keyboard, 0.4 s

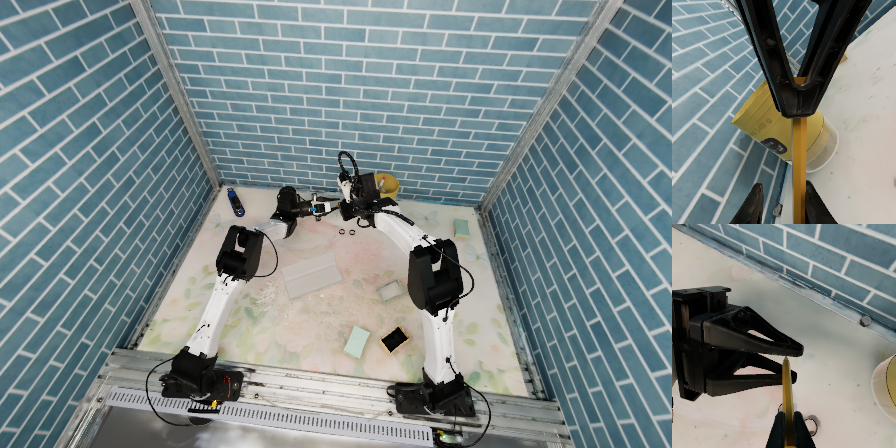R 41 703 662, -36 65 66, 87 -1 49, 6. L 16 742 708, 98 -2 21, 16 72 -67, 26. Camera 861, 1 77 64, 100 -2 0

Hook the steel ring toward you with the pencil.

R> f1 w1 x6
